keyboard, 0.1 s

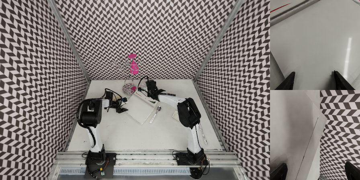R 132 764 644, 4 57 82, 2 -82 57, 90. L -92 860 503, 78 59 20, 20 7 -98, 64. Camera 881, -1 78 63, 100 1 0

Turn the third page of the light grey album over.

-
